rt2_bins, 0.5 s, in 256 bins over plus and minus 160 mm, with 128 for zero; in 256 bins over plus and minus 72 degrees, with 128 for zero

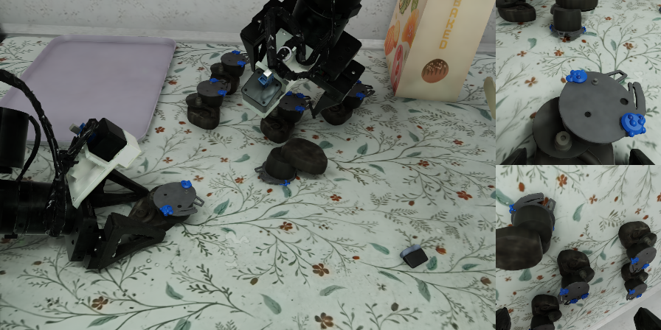R 342 -26 136, 34 19 -92, 49 80 34, 91. L 223 154 18, 36 -82 -44, -91 -40 2, 74. Camera -141 37 413, 76 -2 -65, -1 -100 3

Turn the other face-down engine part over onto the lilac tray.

0 120 122 120 122 134 128 2 128 128 128 128 128 128 51
